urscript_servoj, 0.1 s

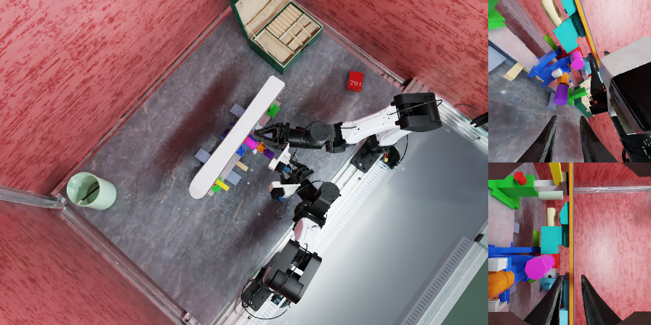R joints 48 83 31 52 13 -90, 316 -18 218, 83 56 0, 0 1 100, 24. L joints -81 94 34 38 -67 -80, 205 -13 145, 97 -22 -14, 1 -52 85, 29. Camera 149 255 1323, 13 -16 -98, -77 -64 0
servoj([0.8343, 1.4510, 0.5420, 0.9116, 0.2299, -1.5624]) # right
rq_move(186) # right
servoj([-1.4087, 1.6465, 0.5979, 0.6641, -1.1718, -1.4033]) # left
rq_move(173) # left

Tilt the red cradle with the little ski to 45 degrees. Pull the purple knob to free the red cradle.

rq_move(187) # right
servoj([-1.3829, 1.6977, 0.6088, 0.6901, -1.2036, -1.4478]) # left
rq_move(171) # left
